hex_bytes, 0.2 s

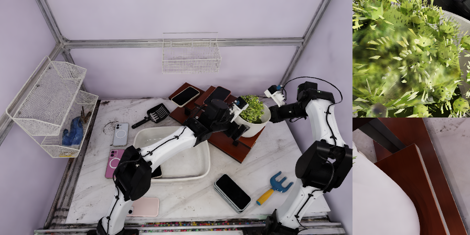R 373 653 545, -59 71 39, 77 37 52, 0. L 254 619 493, 82 38 43, 47 0 -88, 88. Camera 878, 0 77 64, 100 0 0

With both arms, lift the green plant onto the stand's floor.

81A7DD7E98307FA81FFFF86080F7F57FB828803000
